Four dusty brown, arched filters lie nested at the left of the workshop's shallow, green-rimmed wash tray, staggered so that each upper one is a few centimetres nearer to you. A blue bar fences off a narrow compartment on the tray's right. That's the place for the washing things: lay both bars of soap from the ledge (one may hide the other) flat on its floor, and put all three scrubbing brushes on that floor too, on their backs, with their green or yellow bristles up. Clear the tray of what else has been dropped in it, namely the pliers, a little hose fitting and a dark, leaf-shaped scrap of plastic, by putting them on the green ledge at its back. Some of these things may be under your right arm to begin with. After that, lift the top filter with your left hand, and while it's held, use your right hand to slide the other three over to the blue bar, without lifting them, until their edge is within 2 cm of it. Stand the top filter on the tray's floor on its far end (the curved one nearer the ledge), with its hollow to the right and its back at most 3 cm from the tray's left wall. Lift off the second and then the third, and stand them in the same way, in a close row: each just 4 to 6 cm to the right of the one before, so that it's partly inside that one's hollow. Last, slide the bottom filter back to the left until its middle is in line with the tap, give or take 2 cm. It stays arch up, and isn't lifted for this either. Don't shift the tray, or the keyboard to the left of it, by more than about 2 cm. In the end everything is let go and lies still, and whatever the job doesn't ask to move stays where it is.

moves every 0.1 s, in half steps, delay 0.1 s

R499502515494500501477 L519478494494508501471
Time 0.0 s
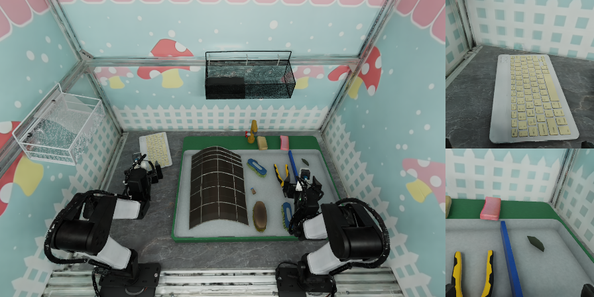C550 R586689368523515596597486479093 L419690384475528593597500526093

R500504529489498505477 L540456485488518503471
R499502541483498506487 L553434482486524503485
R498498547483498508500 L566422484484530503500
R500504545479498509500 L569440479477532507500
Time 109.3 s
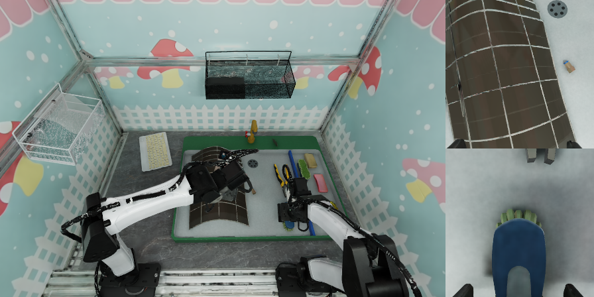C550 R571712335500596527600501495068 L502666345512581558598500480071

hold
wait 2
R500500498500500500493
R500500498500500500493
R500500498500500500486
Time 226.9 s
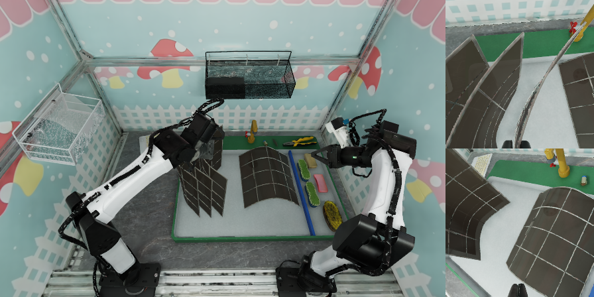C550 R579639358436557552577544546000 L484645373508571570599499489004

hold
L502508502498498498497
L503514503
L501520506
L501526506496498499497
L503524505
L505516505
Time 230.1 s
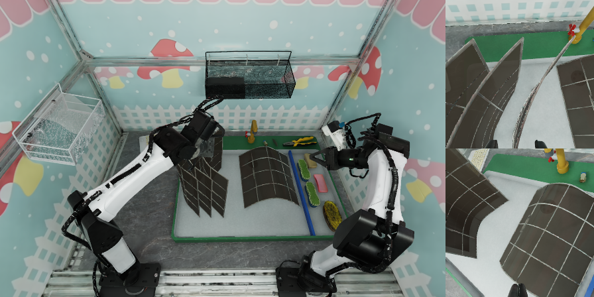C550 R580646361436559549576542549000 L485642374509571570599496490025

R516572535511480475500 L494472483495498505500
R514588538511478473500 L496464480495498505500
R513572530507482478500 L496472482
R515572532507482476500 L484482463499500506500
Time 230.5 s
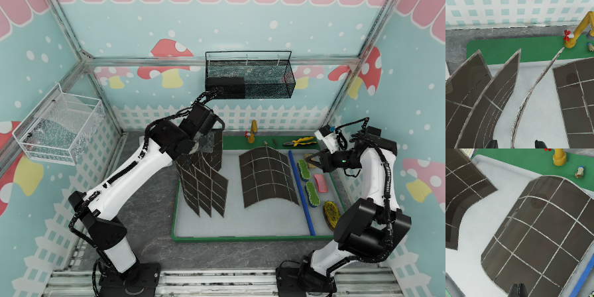C550 R581658366437564544575534557000 L485635373510571570599495491025

R515572533511480475500 L476490446504498507500
R514588538511476473500 L469486431508498507500
R513574530506482478500 L467472444509498502500
R515576532507482478500 L461462443514496499500
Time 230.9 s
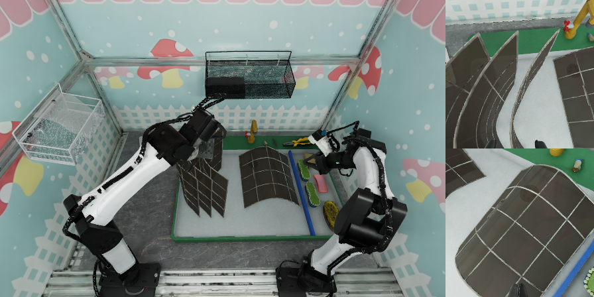C550 R583669371439568541572526564000 L484635364510571570599498488025

R515576532509480476500 L458468438515494501500
R514588536509476474500 L459478425515496503500
R510574528506480478500 L465478444513494501500
R512576528506480478500 L469482470511492502500
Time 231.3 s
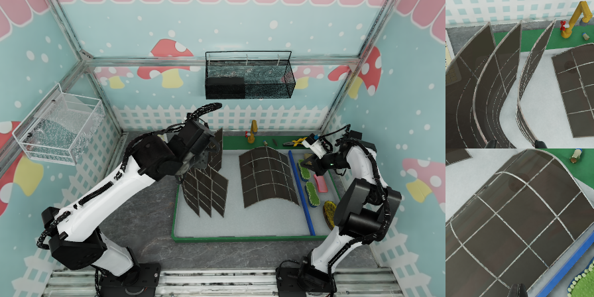C550 R585677375442571539569518570000 L481632356511568573599498487025

R514578528507480476500 L476490491507492503500
R515590533507478474500 L483500496503494505500
R511576524504482479500 L487500495503496503500
R509580523504482481500 L487498495
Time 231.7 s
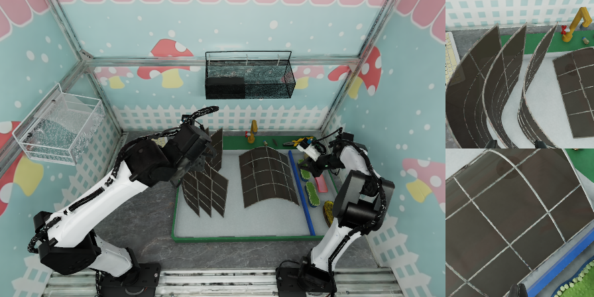C550 R586688380445576536564510576000 L479630354510565575599497490025

R509582523506482480500 L487498495
R508578519504484483500 L489496494
R503584512501488485500 L491494496
R501580506502492489500 L493494497
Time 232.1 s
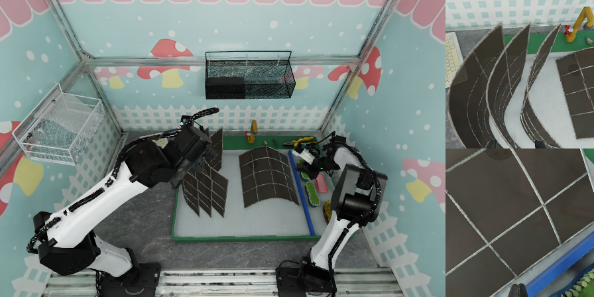C550 R587700383448579533558505581000 L478630353508565576600499491025

R490574502502494491500
R482570502501496494500
R464550504501496496500
R450530505
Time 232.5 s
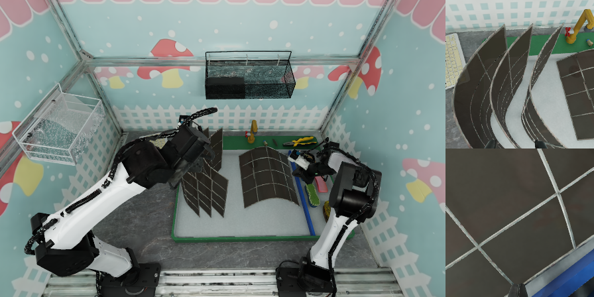C550 R585708383449580532557503582000 L477630353508564576600499491025

R462518504
R464510502
R467504501
R467500497499504496500
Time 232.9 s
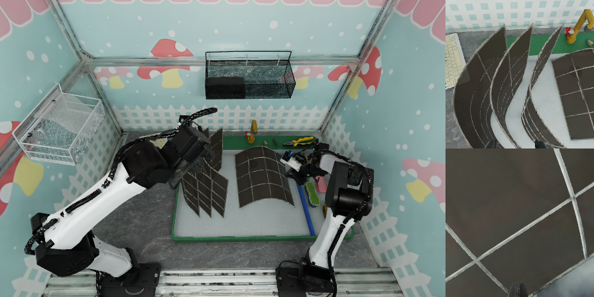C550 R578711384448579532555503583000 L477630353508564576600499491025

R473496498
R480492500501504496500
R484490501503504495500
R484492499503504495500
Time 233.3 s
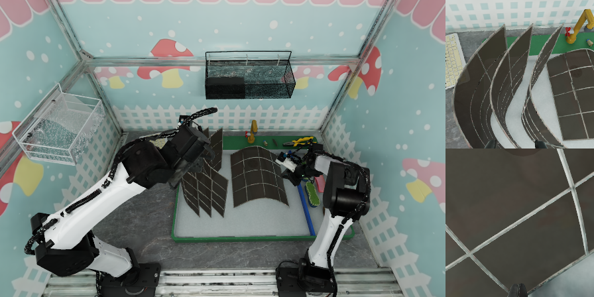C550 R574712384448580531556504583000 L477630353508564576600499491025

R481492498
R481492498
R484492499
R485494499
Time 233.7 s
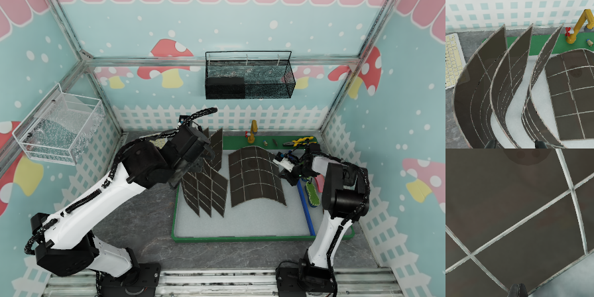C550 R571712384448580532556503583000 L477630353508564576600499491025

R491494498
R495494497
R499494496
R500492498
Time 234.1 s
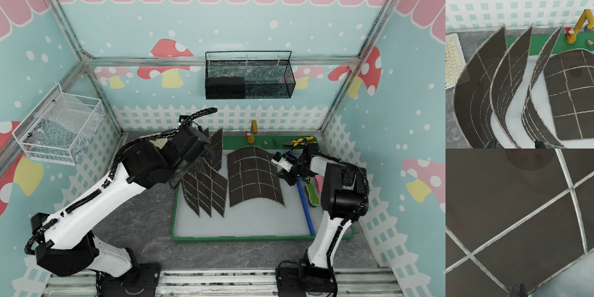C550 R569712384449580532556503583000 L477630353508564576600499491025

R500492498
R500492498
R500492498
R500494500
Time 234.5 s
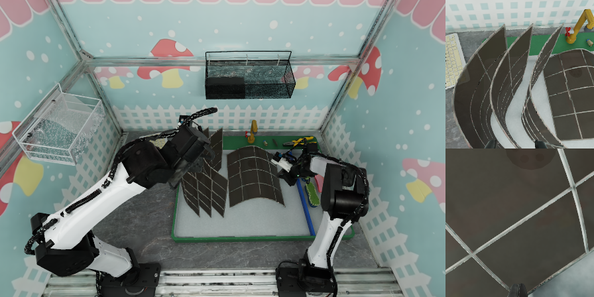C550 R569712383450580532557503582000 L477630353508564576600499491025

hold
hold
hold
hold
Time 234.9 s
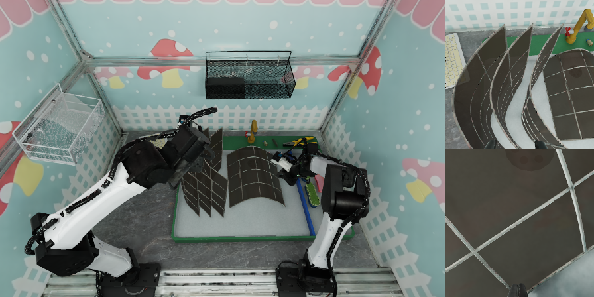C550 R569711383450580533557502582000 L477630353508564576600499491025

R518466496
R538432494
R546392478
R552364468
R544356447
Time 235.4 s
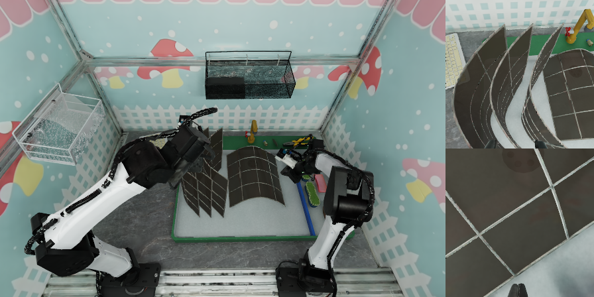C550 R575698382452581535559499581000 L477630353508564576600499491025

R533362436495494503500
R515414446491492506500
R501460459490492508500
R490496472488492509500
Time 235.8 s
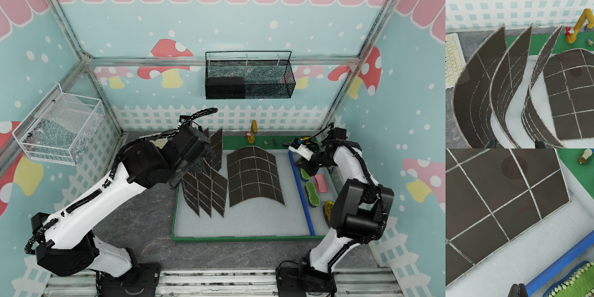C550 R581681377454581537558496581000 L478630353508565576600499491025

R490502484492494508500
R494500493495496507500
R495498497497496507500
R498498500499496506500
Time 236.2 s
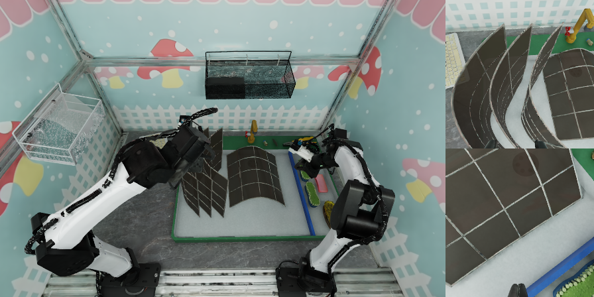C550 R580681375452581533557500582000 L478630353508565576600499491025

hold
R501504504
R500506502
hold
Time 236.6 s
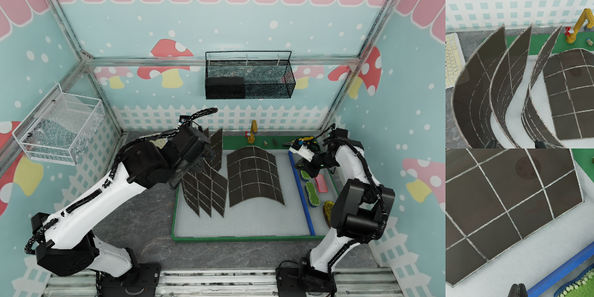C550 R580681375450580532556501583000 L478630353508565576600499491025

hold
hold
hold
hold
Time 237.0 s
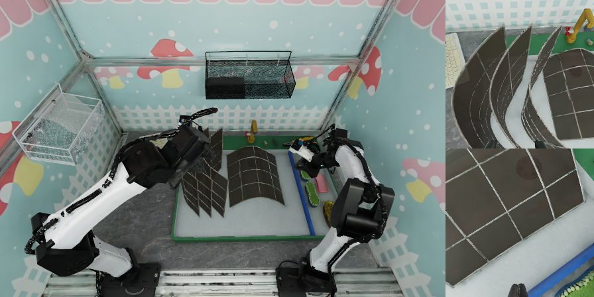C550 R580681375450580532556501583000 L478630353508565576600499491025

hold
hold
hold
hold
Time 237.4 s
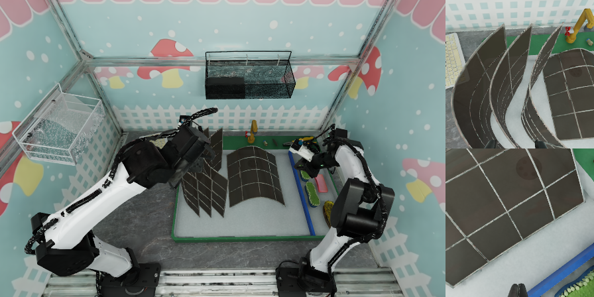C550 R580681375450580532556501583000 L478630353508565576600499491025

hold
hold
hold
hold
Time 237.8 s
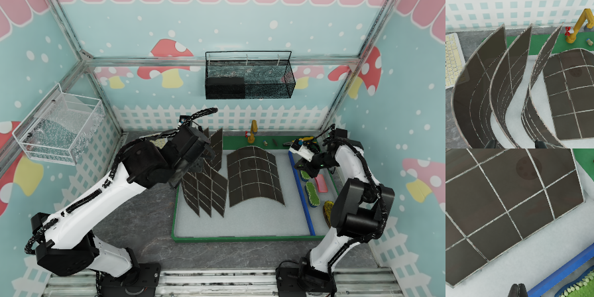C550 R580681375450580532556501583000 L478630353508565576600499491025

done
